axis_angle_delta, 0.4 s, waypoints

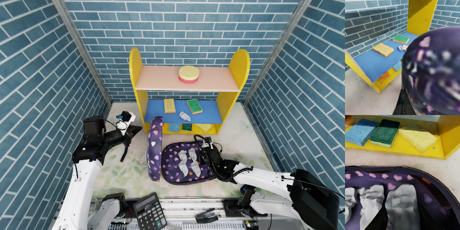R 272 -137 65, 75 7 -65, 11 -99 3, 45. L 286 206 288, 60 -72 -35, -77 -64 1, 0. Camera -57 61 798, 64 -1 -77, -1 -100 1

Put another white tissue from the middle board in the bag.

right position: -0.2 -0.1 -3.7; rotation: 0.34 -0.58 -0.74 2.5; gripper: 4.1
left rotation: -0.20 0.93 0.32 0.1
